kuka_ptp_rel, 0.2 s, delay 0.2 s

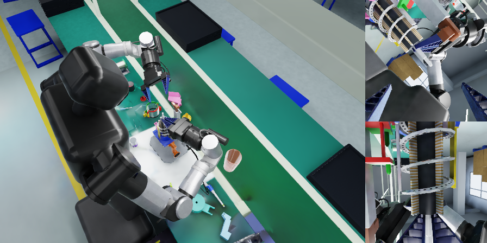R joints -30 -30 16 -91 -110 84 12, 286 15 290, -25 93 -28, -96 -27 0, 10. L joints -42 59 -27 -83 137 89 39, 311 101 355, -30 -90 -32, 64 -44 63, 102. Camera 26 -536 1228, 29 45 -84, 83 -55 0

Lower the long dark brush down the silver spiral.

R: PTP_REL {A1 0.03, A2 0.10, A3 0.08, A4 0.37, A5 0.07, A6 0.04, A7 -0.38}
R: GRIP(0.0)
L: GRIP(103.1)
